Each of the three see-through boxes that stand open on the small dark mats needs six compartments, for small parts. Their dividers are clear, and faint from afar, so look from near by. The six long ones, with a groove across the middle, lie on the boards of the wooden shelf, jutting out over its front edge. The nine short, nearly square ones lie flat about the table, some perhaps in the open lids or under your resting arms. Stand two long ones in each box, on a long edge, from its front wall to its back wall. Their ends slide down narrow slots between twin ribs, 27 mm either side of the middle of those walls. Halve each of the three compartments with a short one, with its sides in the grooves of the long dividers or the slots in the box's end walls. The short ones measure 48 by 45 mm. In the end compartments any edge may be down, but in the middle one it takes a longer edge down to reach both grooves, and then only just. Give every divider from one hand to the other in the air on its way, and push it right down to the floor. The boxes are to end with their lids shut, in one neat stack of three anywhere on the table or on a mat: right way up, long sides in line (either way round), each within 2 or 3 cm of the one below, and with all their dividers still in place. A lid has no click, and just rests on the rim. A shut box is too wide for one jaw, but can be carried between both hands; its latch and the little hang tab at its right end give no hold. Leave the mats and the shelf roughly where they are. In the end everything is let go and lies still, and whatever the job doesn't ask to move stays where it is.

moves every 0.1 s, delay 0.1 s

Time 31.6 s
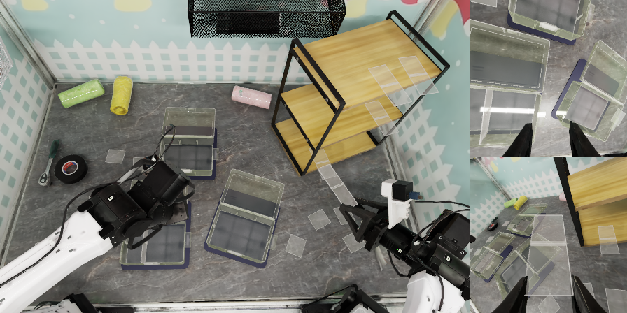C562 R566664308439534571578541547044 L473677309519591538594472520039

R456497512491502520490 L538461518504491483500
R478497516491506515490 L528470513503493487500
R482497523491510514490 L527469513504493487500
R481497525492511513490 L529468513504493487500
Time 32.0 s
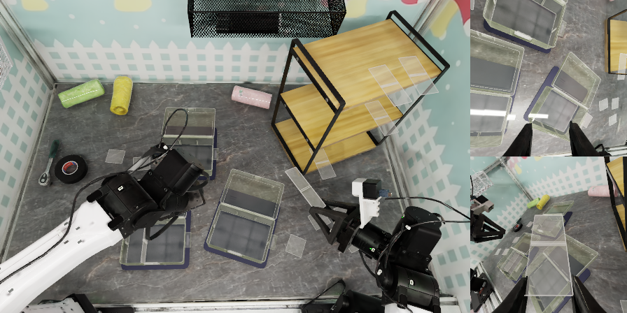C562 R551662308430528566568554549043 L482669314526586543587460528039

R468499524493509513490 L535462518505493485500
R481498521495510510490 L527467515505494487500
R484497525496512510490 L526467516505494487500
R482498527496512510490 L528466516505493487500
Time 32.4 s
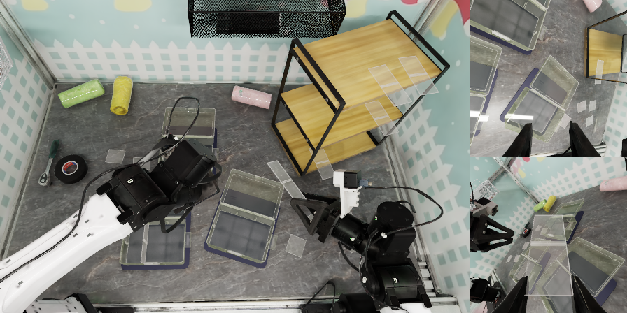C562 R540661310427525563562563547043 L490663318532583547581451531039

R472499525495509510490 L533462518506492486500
R480500521497509508490 L527467515506494488500
R486497520498510508490 L521476514505495490500
R489494518500509507490 L517484513505495493500
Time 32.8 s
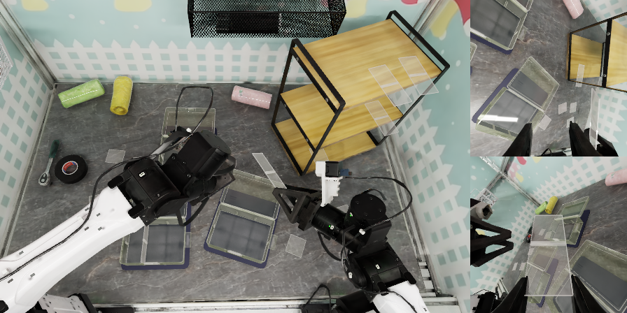C562 R530662315427526563559570540043 L498657321537578551574442534039

R487493515501507507490 L518487514504496494500
R488493514501506507490 L517486512505497494500
R491491513502506506490 L515484511505498494500
R492490511502505506490 L512483510505498494500
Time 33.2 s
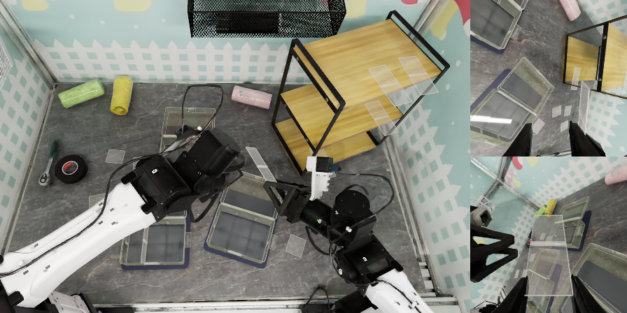C562 R525663319429525565558574535043 L503658324537576553571440537039

R493489509502504505490 L512483510505498494500
R493489508502504505490 L512484509505499494500
R493488508503504505490 L512484509504499495500
R493489508502503504490 L512484508504499495500
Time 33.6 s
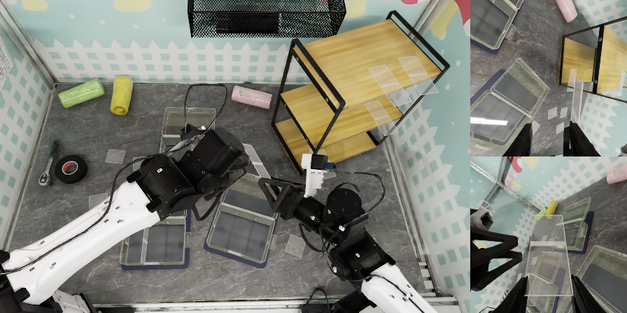C562 R522662320429524566557575534043 L504658325538575554570438537039

R496490507502503504490 L510484507504499495500
R499490506503503503490 L507485505504500496500
R500491504503503503490 L505485505504500497500
R500493503503502502490 L505485505504500497500
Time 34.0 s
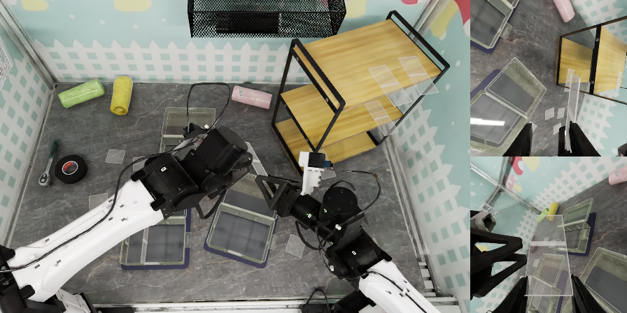C562 R521661321429523567556576533043 L506657326539574554568437537039

R500494503502502502490 L505485504504500497500
R500494503502502502490 L505485504504500497500
R500495502 L504487504503500497500
R500497502 L503491503
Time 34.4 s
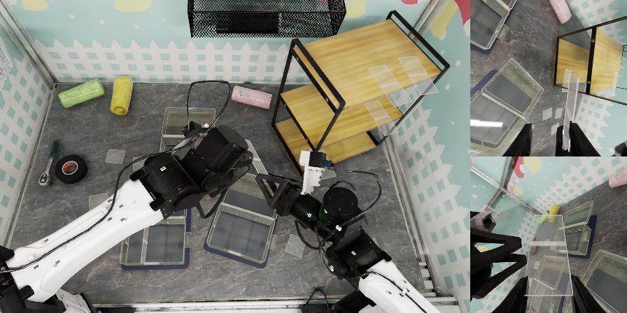C562 R521660322430521568555576534043 L507655327540572556567435536039

L501496501
hold
hold
hold
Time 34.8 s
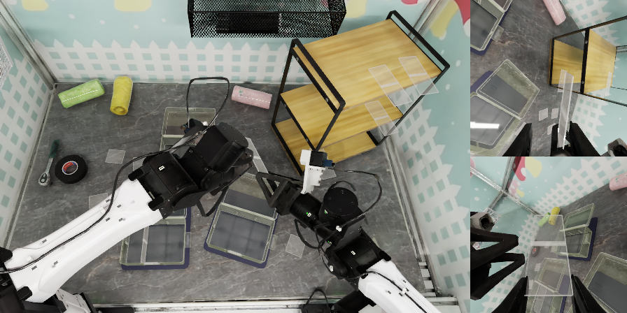C562 R521659322430520569555576534043 L507653327541571557566434535039

hold
L507500503502503502500
L514499506503505503500
L518498507504507504500
L516498506504507504500
L509498502503505503500
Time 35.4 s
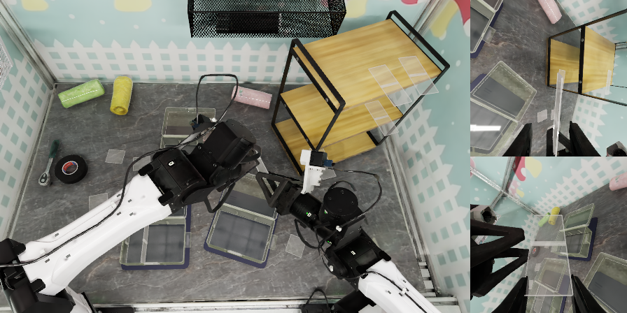C562 R521660322430520569555576534043 L511653330542571557569435531039

L505501501502503502500
L504504501
L506506502
L507508503
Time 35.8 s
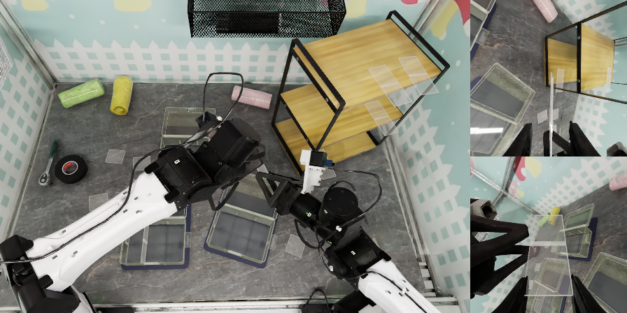C562 R521660322430520569555576534043 L513653331542571557571435528039

L507508503
L506506502
L504504501
L502502500
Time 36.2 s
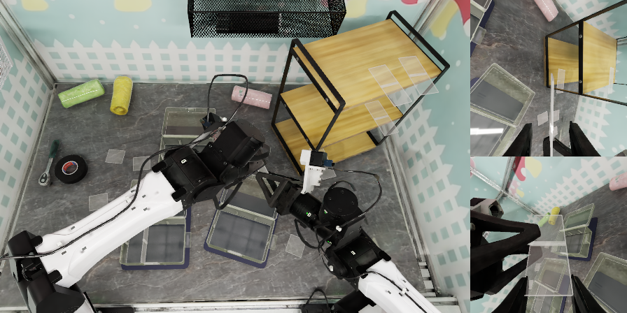C562 R521660322430520569555576534043 L515656332542571557571435528039

L501502500
L501502500
L501503499
L500503499
L500502499
L499503500
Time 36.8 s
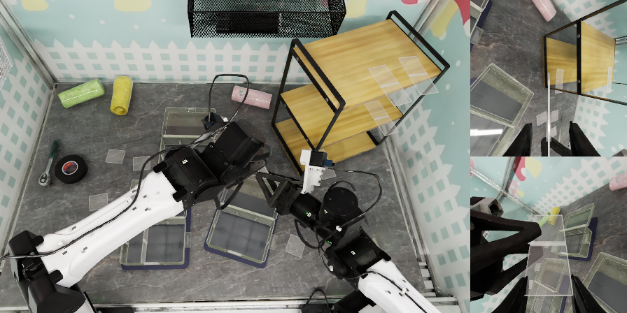C562 R521660322430520569555576534043 L515655332542570557571435527039

L499503499
L499503499
L499503499
L499502500
hold
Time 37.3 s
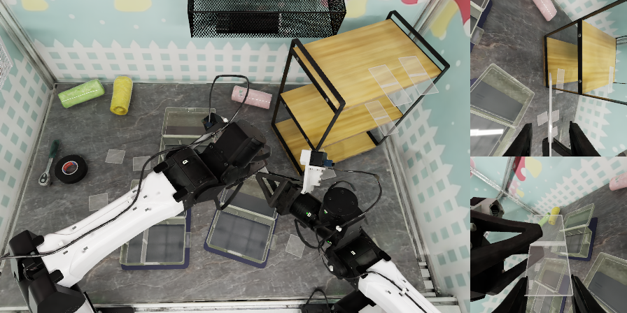C562 R521660322430520569555576534043 L515656332542571557571435527039

hold
hold
L500500500500500500461
L500500500500500500461
L500500500500500500483
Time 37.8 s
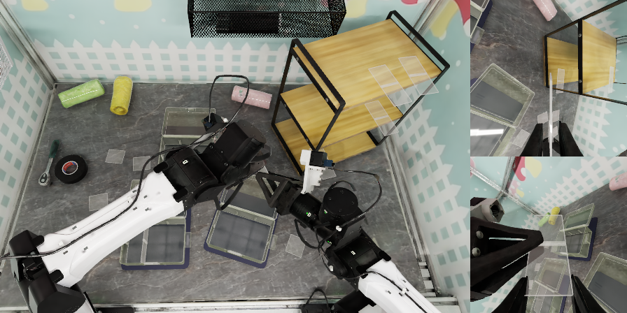C562 R521660322430520569555576534043 L515656332542571557571435527012

L500500500500500500494
L500500500500500500494
L500500500500500500494
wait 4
R500500500500500500519
R500500500500500500519
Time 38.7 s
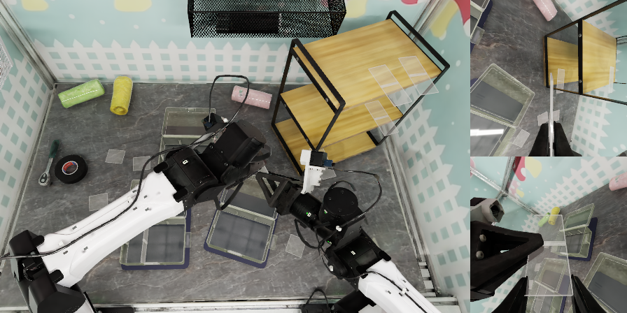C562 R521660322430520569555576534044 L515656332542571557571436527006

R500500500500500500517
hold
R505498494
R510497489
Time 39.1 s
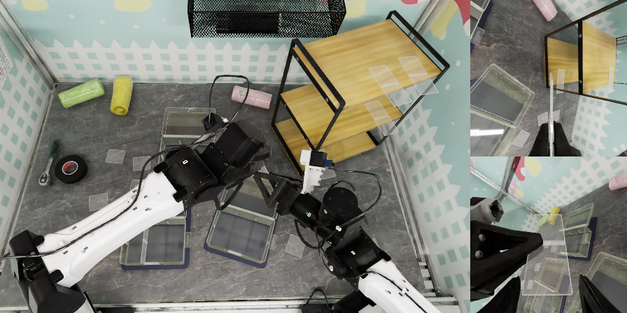C562 R521660322430520569555576533061 L515656332542571557571436527006

R522491485501500498500
R533490484501500495500
R534494486500500492500
R532492493500498489500 L497505493498502503494
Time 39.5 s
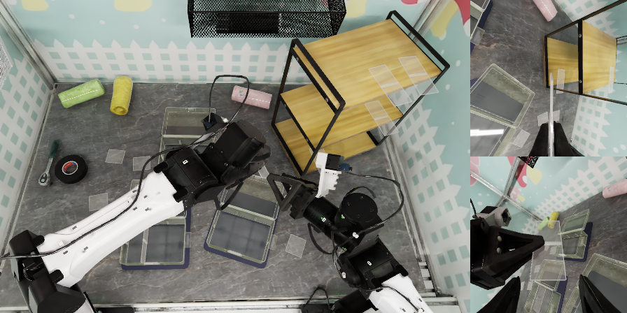C562 R532655320434519573558575533061 L515656332542571557571436527006

R529489499501497486500 L493509486497504507494
R531486504502497484500 L490512479495506510494
R531485504503496484500 L488518475494507512494
R530489505502496483500 L487520474494508513494
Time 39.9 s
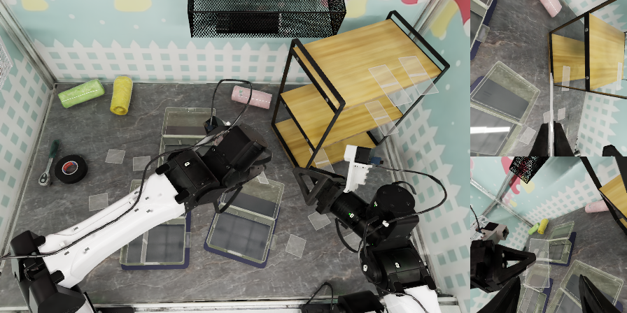C562 R543648322439523576567567533061 L515659329540574554576440526006

R530490505502496483500 L486523474493508514494
R529488504502495483500 L486521474493509514494
R529486504503495484500 L487520475493509514494
R529486505503496484500 L486523475493509515494
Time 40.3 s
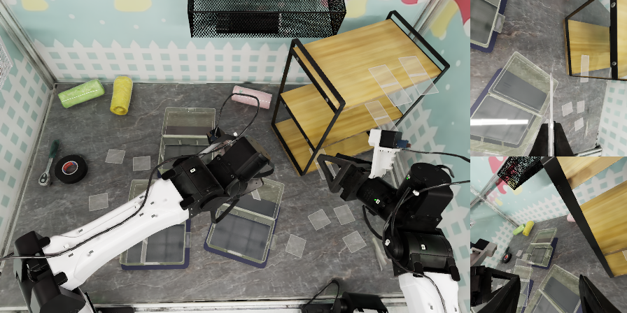C562 R557643328447532579579553532061 L512666322533582546585453523006

R529485504503496484500 L486525474492509515494
R529484505503496484500 L486529474492509516494
R530484506503496484500 L486530475492508516494
R530485506503496484500 L486531474492508517494
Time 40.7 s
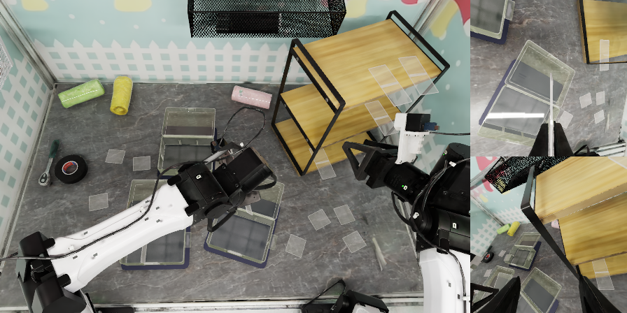C562 R568637332453536581586540532061 L510672316526588540591464518006

R530485507503497485500 L485530475492508517494
R530485507503497485500 L484529476492508517494
R530485507503497485500 L483532476493507515494
R529486507503497486500 L483533476494505513494
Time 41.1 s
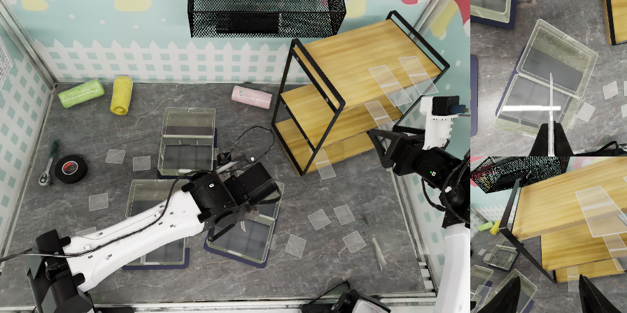C562 R582629337462540583592522532061 L508681309516593532597479512006

R525488506502498488500 L483531477495504511494
R519491504502497490500 L488522482497503508494
R512495506501497492500 L493511491499501504494
R509498508501498494500 L496502497
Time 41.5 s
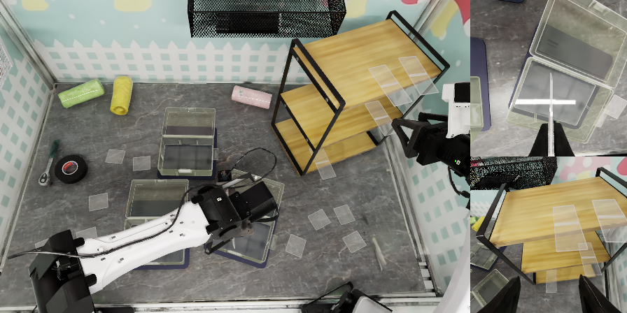C562 R590625339467541585594511532061 L505690303509596526599488508006

R506500510500498496500 L496499500
R506500509500499496500 L495498499
R506499509501500496500 L494499499
R505499507501500497500 L494499499
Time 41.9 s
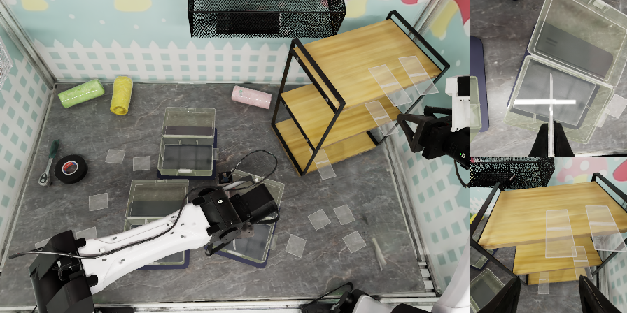C562 R593625342468542585594506533061 L505691303510596526599488508006

R505499508501500497500 L494499499
R506497509501500496500 L495498499
R505497508501500496500 L495498498
R503497506501500497500 L496498499
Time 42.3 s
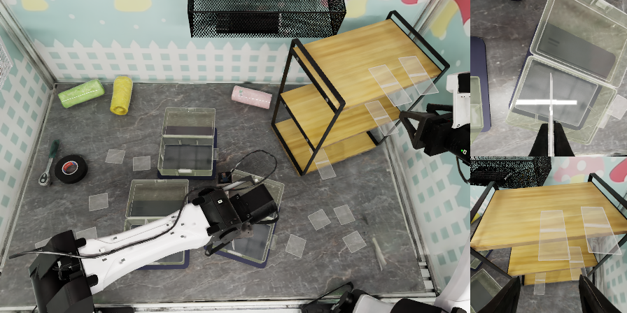C562 R595625344469543585595504532061 L504691303508596527599489508006

R500499503 L498498499
R499499503 L499497499
R499499503 L500497500
R499499503 L500497500
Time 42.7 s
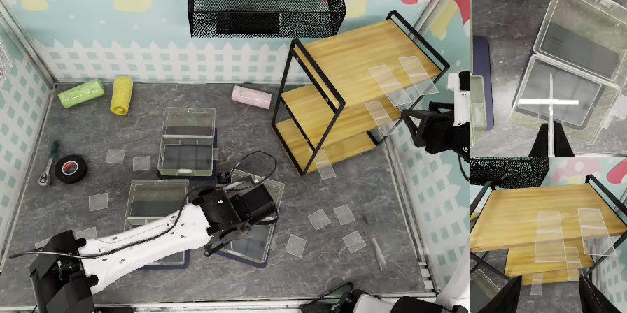C562 R595625345470543585595503532061 L503691302507596526599491508006

R499499502 L501497500
L501497500
hold
hold
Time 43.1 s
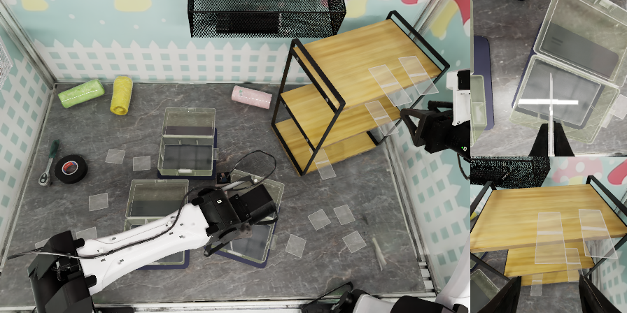C562 R595625345470543585595502532061 L503690302507596526599490508006

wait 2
R498508510501499500500 L502504502
R496515519 L503507504
R495521523501499500500 L504509505
R497524523 L505513506
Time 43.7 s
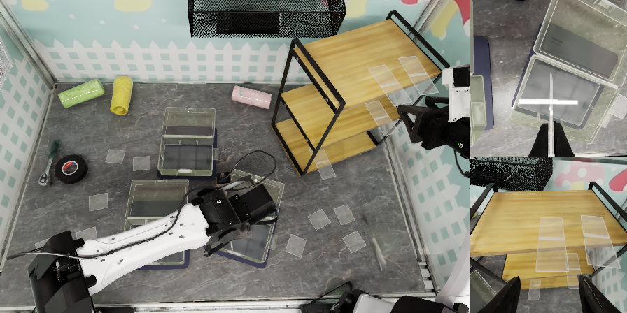C562 R593625348469541586594499535061 L504690302508596527599490509006

R500519520 L506516506
R500513517499502502500 L506518507
R501510511499502503500 L505517506
R502510505498502503500 L504519505
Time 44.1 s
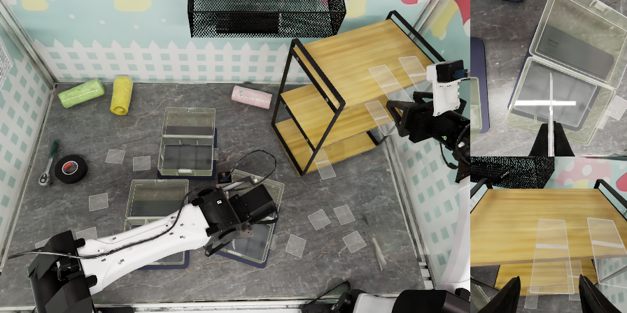C562 R592629354468541586593498536061 L505691303509596528599488508006

R502510502498502503500 L502520504
R501511500497502503500 L501522504
R501511500497502503500 L501524504
R501511499497501504500 L501524504
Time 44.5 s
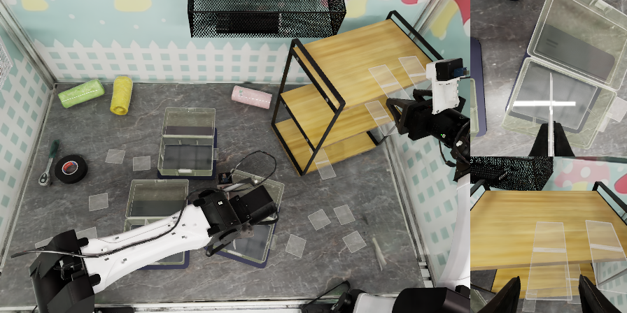C562 R592629356469540586594497535061 L505693303510596528599488508006

R500509499498501503500 L502524504
R500504499 L502521504
L502518504
R500497499 L502516504
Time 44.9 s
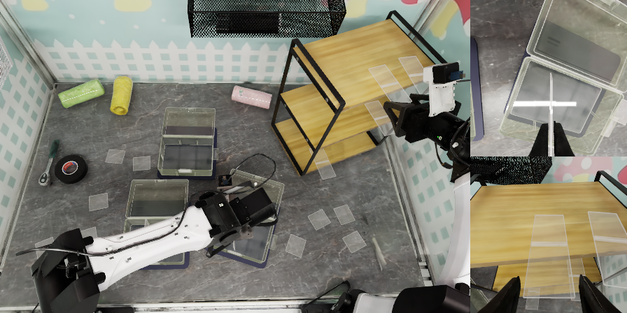C562 R592632356469542585594501534061 L505695303509596528599488508006

R500498499 L501515504
R500498499 L501515504
R500498499 L500513503
R500498499 L500508502
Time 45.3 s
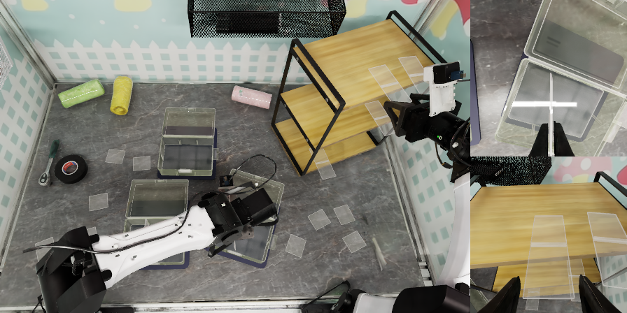C562 R592632356469542585594501534061 L505698304508596527599489509006

L500502500
R499499499
R499499499
R499499499
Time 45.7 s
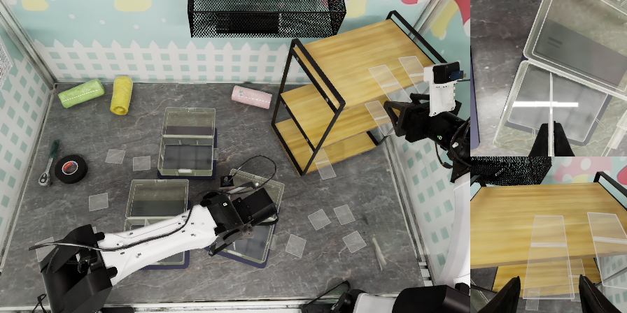C562 R592632356469541586594501534061 L505699304508596527599490508006

hold
R499499499
hold
R499499499500500500460 L500500500500507501494
R499499500500500500460 L500500500501514503494
R499500500500500500460 L500499500501521505494
R500500500499500500460 L501498500502524506494
